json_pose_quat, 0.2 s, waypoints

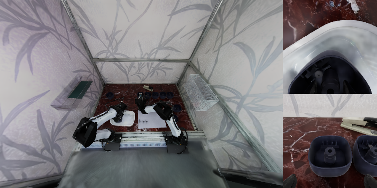R 440 42 69, 95 5 -31, 5 -100 2, 91. L 185 272 53, 17 25 -95, 82 -57 0, 38. Camera -140 32 867, 63 0 -78, 3 -100 2
{"right": {"position": [0.440, 0.042, 0.069], "rotation": [0.009, -0.809, -0.027, -0.586], "gripper": 0.091}, "left": {"position": [0.185, 0.272, 0.053], "rotation": [0.073, -0.876, -0.457, -0.137], "gripper": 0.038}}

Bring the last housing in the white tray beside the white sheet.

{"right": {"gripper": 0.090}, "left": {"gripper": 0.032}}
